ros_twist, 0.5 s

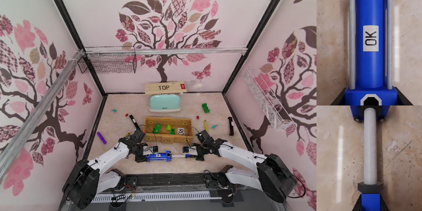R 146 -131 32, 2 53 -85, 100 0 2, 18. L 147 144 45, 1 -43 -90, -100 -1 0, 54. Camera -128 71 888, 64 -1 -77, -2 -100 -1

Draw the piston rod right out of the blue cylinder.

right_twist: {linear: {x: 0.001, y: 0.002, z: 0.001}, angular: {x: 0.01, y: -0.01, z: 0.01}}
right_gripper: {position: 0.004}
left_twist: {linear: {x: 0.000, y: 0.000, z: 0.000}, angular: {x: 0.00, y: 0.00, z: 0.00}}
left_gripper: {position: 0.043}
